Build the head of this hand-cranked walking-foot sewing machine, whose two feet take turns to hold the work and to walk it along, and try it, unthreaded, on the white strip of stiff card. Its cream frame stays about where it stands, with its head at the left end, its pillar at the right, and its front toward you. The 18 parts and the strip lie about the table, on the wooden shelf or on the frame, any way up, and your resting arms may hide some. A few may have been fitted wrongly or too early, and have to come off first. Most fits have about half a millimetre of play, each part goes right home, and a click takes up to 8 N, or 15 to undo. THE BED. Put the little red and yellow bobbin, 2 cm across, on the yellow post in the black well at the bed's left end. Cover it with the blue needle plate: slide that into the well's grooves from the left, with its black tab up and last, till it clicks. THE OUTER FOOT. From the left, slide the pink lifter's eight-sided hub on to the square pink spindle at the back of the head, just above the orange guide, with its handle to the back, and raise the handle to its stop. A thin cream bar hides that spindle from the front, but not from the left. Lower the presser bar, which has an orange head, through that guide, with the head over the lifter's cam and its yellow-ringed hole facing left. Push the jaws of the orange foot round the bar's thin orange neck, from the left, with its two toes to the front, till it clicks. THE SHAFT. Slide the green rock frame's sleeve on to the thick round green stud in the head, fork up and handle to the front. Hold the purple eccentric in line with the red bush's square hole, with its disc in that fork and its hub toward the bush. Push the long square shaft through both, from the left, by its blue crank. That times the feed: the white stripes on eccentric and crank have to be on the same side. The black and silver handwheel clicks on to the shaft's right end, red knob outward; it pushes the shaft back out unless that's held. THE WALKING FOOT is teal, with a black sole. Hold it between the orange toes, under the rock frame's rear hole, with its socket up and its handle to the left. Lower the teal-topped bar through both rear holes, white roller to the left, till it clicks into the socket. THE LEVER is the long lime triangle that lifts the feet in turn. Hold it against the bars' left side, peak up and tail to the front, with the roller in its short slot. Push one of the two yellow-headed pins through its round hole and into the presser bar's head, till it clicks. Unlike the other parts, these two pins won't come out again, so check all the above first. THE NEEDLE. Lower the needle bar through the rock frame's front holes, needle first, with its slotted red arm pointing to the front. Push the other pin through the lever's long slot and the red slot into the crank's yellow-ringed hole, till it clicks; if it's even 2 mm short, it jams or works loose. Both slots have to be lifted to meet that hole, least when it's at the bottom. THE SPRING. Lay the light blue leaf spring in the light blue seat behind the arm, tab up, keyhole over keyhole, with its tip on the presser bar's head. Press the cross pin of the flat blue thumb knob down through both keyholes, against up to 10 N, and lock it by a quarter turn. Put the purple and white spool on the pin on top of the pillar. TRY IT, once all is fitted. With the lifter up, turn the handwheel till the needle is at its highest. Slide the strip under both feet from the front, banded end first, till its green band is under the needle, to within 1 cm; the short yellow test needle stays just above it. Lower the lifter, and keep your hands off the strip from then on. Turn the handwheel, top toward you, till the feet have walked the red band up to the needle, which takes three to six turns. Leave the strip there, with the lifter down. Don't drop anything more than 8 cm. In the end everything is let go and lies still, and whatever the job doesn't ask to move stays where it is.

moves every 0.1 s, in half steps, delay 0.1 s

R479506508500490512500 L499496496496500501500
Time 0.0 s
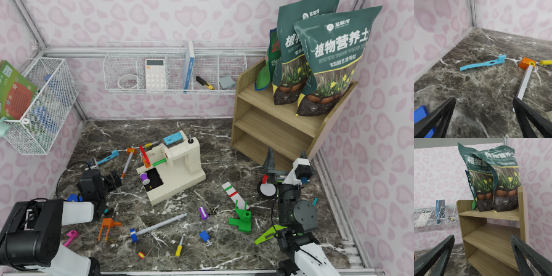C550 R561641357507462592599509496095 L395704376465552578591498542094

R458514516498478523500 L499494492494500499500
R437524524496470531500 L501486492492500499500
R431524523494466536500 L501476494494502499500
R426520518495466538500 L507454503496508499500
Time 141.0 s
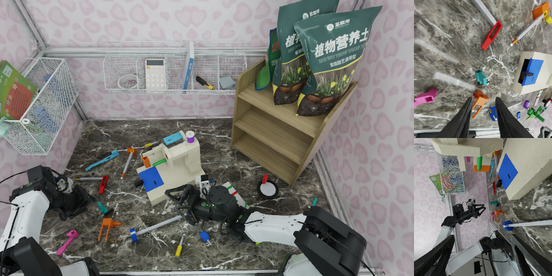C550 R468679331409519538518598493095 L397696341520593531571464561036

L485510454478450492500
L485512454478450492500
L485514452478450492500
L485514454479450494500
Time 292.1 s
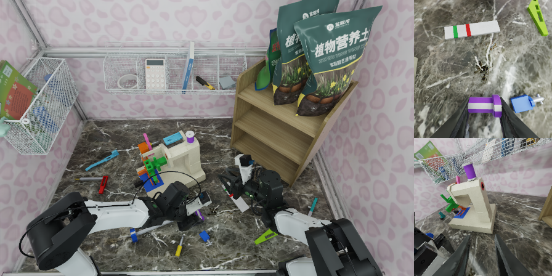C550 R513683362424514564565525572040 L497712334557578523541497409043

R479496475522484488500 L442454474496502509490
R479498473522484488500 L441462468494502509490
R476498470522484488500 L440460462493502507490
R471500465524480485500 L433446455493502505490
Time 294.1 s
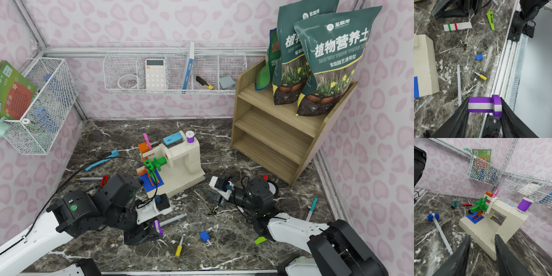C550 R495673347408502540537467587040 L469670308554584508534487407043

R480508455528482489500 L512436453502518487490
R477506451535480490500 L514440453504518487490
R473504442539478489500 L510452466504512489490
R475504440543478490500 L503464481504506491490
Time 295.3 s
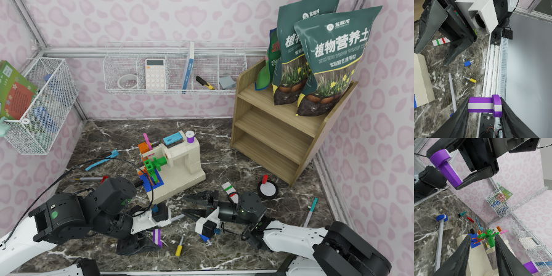C550 R480664324401493509511418556040 L472659297560580500519486403043

R488504435547482500500
R490504437547482502500
R496510456535488500500
R499512460531488500500
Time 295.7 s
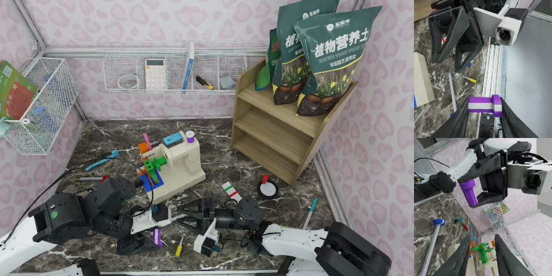C550 R477661316400490499508408538040 L472659297560580500519486403043

R499514462528490499500
R498516458526488499500
R500518467520492498500
R503520473514494497500
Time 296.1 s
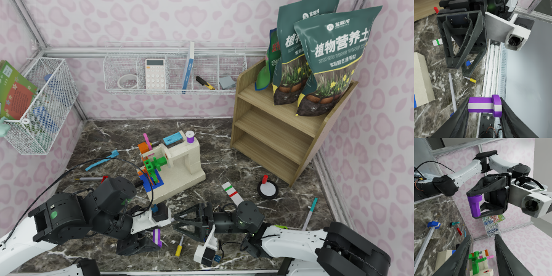C550 R475658309401488491510403522040 L472659297560580500519486403043

R502520475511494496500
R502520475509492496500
R502520475509492496500
R502522475509494496500
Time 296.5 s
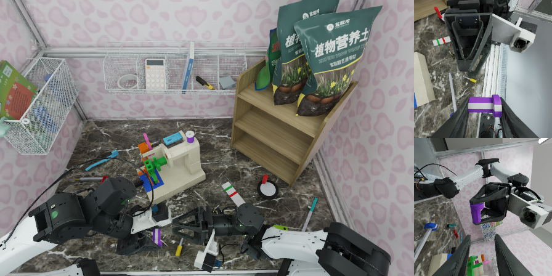C550 R475657306402487488510402516040 L472659297560580500519486403043

R502522475508494497500
R503522481505496495500
R504522489503496495500
R505524493501498494500
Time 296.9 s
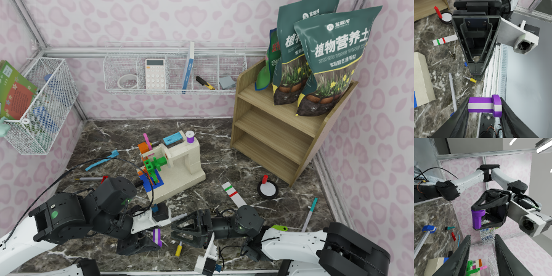C550 R475657303402487484511401512040 L472659297560580500519486403043

R505526493499498492500
R503526495499498492500
R503526495497498492500
R503526495497498492500
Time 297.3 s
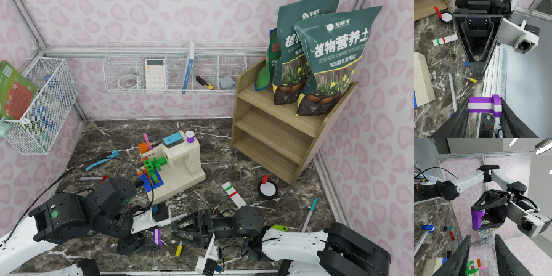C550 R475657303402487484511401511040 L472659297560580500519486403043

R502520498497498494500
R500514500
R498508502
R498506502
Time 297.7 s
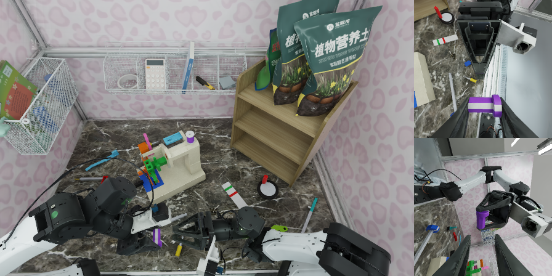C550 R475659302402489483510401511040 L472659297560580500519486403043

R498504502
hold
hold
hold
hold
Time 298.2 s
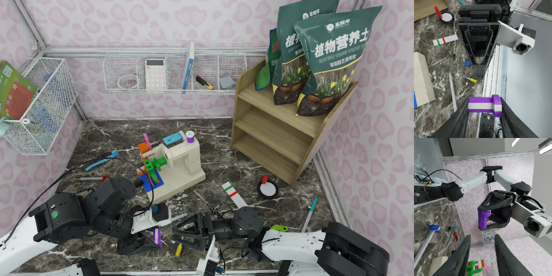C550 R475660302402489483509401512040 L472659297560580500519486403043

hold
R484498503500502500500
R468496504502504498500
R470492503
R466478504505504503500
R469474506503504506500
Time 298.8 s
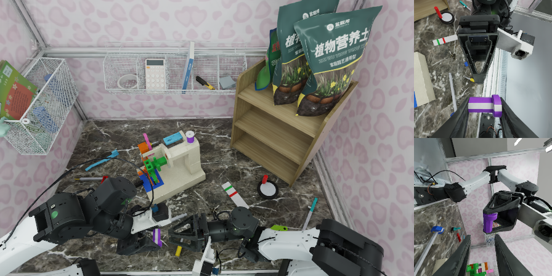C550 R472662301402492482505401513040 L472659297560580500519486403043

R466478504503504506500
R472478505503504506500
R476476502503504506500
R478474502503502508500
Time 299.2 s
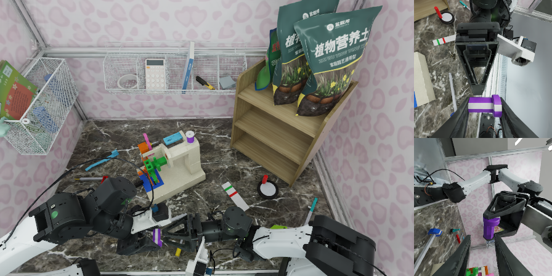C550 R468662301402493482505401513040 L472659297560580500519486403043

R478474500503502506500
R476478500503502506500
R480476500503502508500
R486478503503502506500
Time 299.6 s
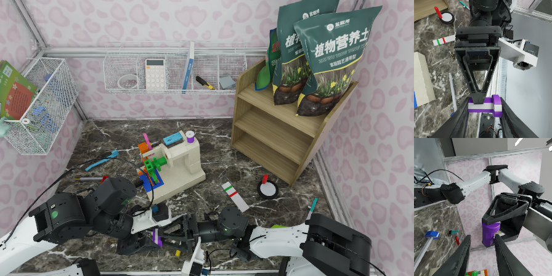C550 R465661301402493482505401513040 L472659297560580500519486403043

R491478504503502508500
R492476503503502508500
R492476503503502508500
R492476503503502508500
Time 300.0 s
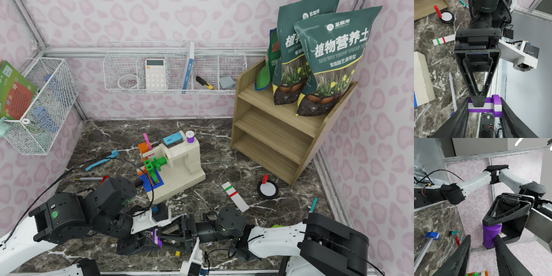C550 R465661300402493481505401513040 L472659297559580500519486403043

R494480503503502506500
R496486501
R500492500
R500494500
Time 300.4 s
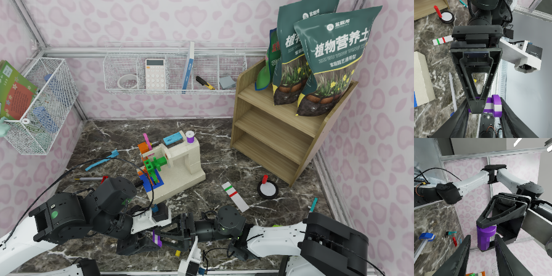C550 R464659301402491482507401512040 L472659297559580500519486403043

R502496500
R502496500
hold
hold
R502496500
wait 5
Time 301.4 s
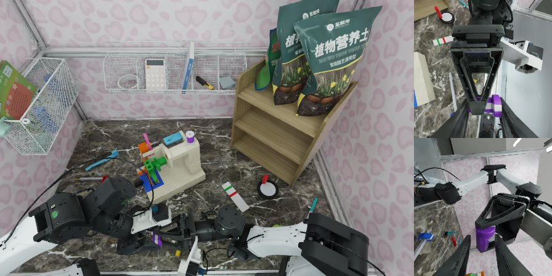C550 R464658301402491482508401511040 L472659297560580501519486403043

hold
R500502500500500500460
R500502500500500500460
R500500500500500500483
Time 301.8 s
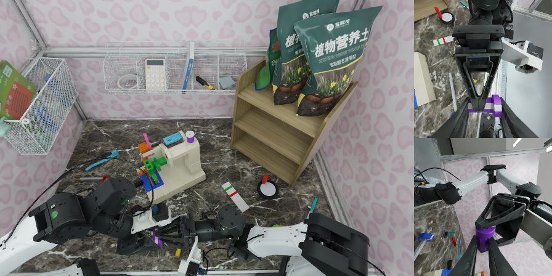C550 R464658301402491482507401511018 L472659297560580501519486403043

R500500500500500500483
R500500500500500500483
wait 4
L500500498500500500527
L500500498500500498527
L498500500500500498525
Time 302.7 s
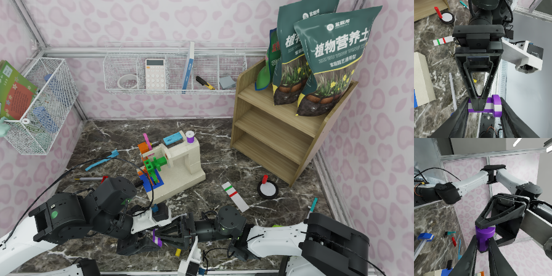C550 R464658301402491482507401511018 L472659297560580501519487403056

hold
hold
hold
L498504500
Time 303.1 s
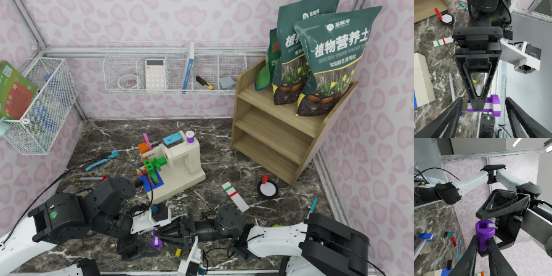C550 R464658301402491482507401511018 L472658297561580500519486403069

L498504500
L498506500
L498506500
L498506500
hold
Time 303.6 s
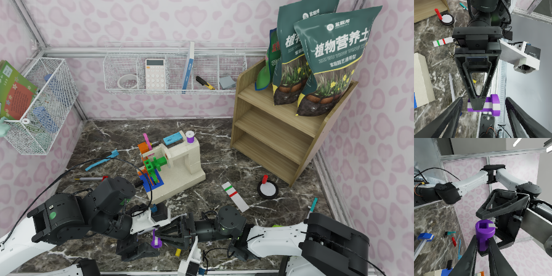C550 R464658301402491482507401511018 L472658297561579500519486403069

hold
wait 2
R505504530500512498490 L483488495499502504500
R511510561497524494490 L464474490497504507500
R512510563497524494490 L461472487495504507500
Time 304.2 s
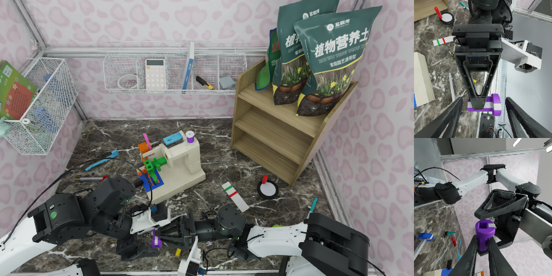C550 R464658302402491484508401511018 L471658297560580500519486403069

R518516574495528493490 L457476500501504504500
R524522585492534489490 L453490509503502506500
R522524577492532489490 L456494514507500505500
R527522570492530491490 L461516519509500506500
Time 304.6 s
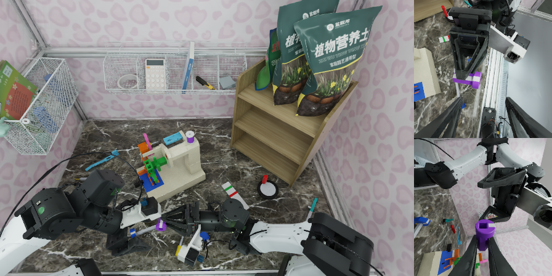C550 R467658312400491496508401511018 L466656299559581502521487403070

R529524568492528491490 L464536525511498506500
R533528571490528490490 L463558533512496510500
R537528570490528490490 L463568533510494510500
R539528566490528490490 L464566537512496510500
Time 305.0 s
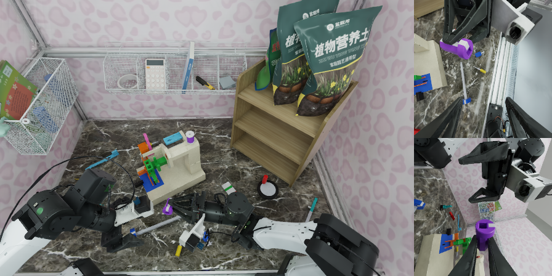C550 R471658324401492511509401511018 L459661304556582509526492404070

R538530562490528490490 L462566537512494512500
R536528554490526492490 L460568536510494512494
R535528548490522492490 L457568532511494514494
R537526546491520494490 L455568531511494514500
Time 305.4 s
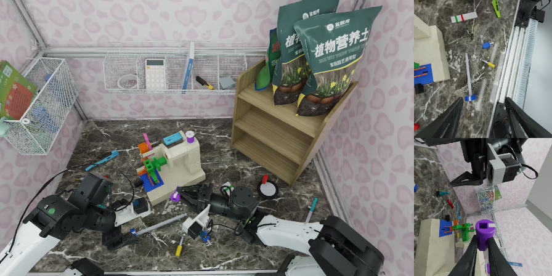C550 R478659335404495526509401512018 L453674310551585514533496406066

R528526529493514493490 L452570527509496515500
R517526515493508495490 L450570526509494515500
R509526502493504495490 L451568523507494515500
R506526501493502495490 L456562516506496513500
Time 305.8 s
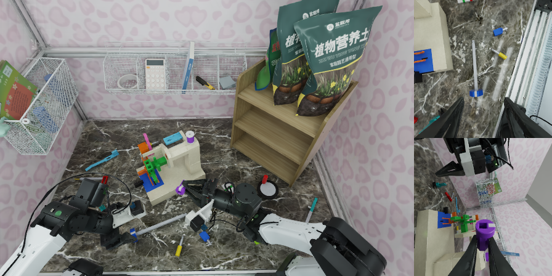C550 R481659339405495532509401511018 L446685313546587518538499407065

R507524503493502495490 L460554514505498513500
R506524501493502495490 L465546510504498511500
R504520501495502495490 L471536507502500510500
R502514502 L476532502499498508500
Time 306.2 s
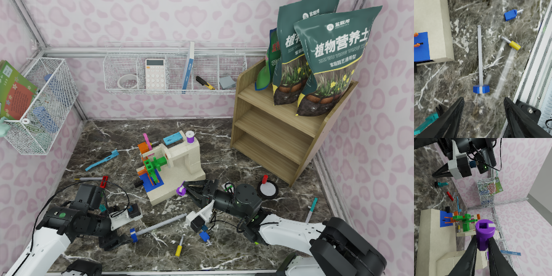C550 R481661339406497533508401513018 L440695315541589521542503409065

R502506502 L479528498498498509500
L483524495495498507500
L484522493495498507500
L484520493493498507500
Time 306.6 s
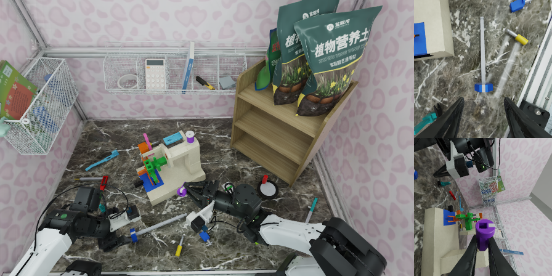C550 R482663340406499534506401514018 L437699316539589522543504410065

L484522491493498507500
L484522491493496507500
L486518490493496505500
L488512492495498505500
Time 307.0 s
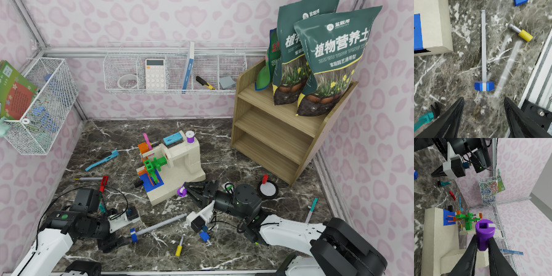C550 R482662340406499534506401514018 L436702316538590522544503410065

L491506494495500505500
L495506493495500505500
L495506493495500505500
L495506493495500505500
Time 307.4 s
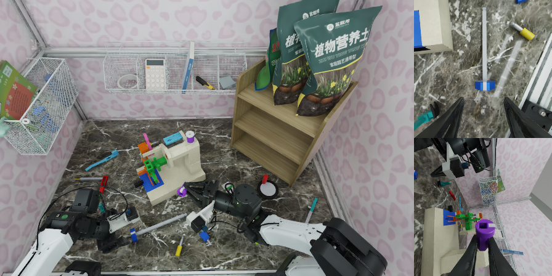C550 R482662340406499534506401514018 L435702316538590522545503411065

L495506493494500503500
L497504492
L499502492
L499500494
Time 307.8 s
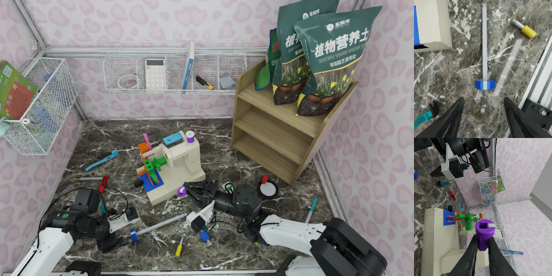C550 R482662340406499534506401514018 L435703316536591521545503411065

L499500494
hold
hold
hold
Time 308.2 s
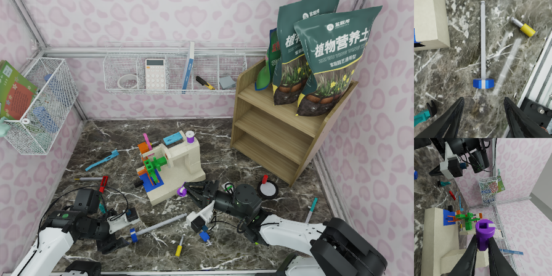C550 R482662340406499534506401514018 L435703315536591519545502410065

hold
hold
L509510517506498499500
L515520528510496500500
L516520530510496500500
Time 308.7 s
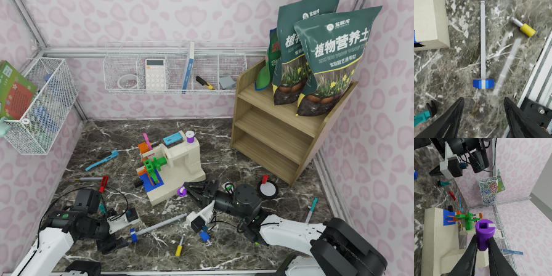C550 R482662340406499534506401514018 L435703315536591520544502410065

L515524526508494501500
L515522526506494499500
L516526519504496499500
L511518518504496499500
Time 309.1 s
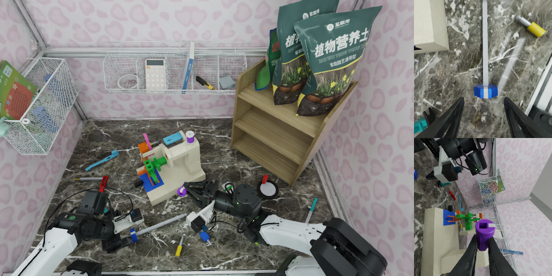C550 R482662340406499534506401514018 L437707317535591522544504410065

L511514514504496499500
L508512509502496500500
L509516502
L508518501498498498500
